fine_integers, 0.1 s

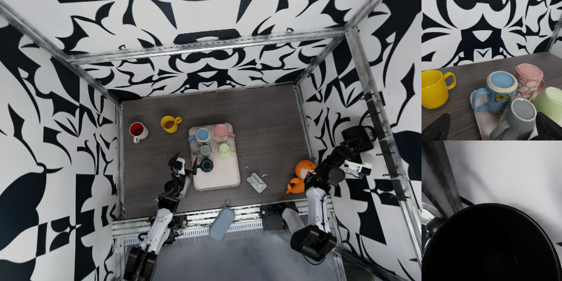R 298 -563 353, 59 -76 27, -15 -43 -89, 81. L 340 154 183, 89 -41 -18, -41 -91 7, 94. Camera 232 55 1088, 19 -3 -98, -12 -99 1
29839,-56332,35341,-8910,15451,-23275,8134,33969,15383,18287,21569,-3938,17735,9380

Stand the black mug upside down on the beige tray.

29378,-56175,36685,-8493,15172,-23562,6268,33637,12195,22154,20448,-4541,18092,9380
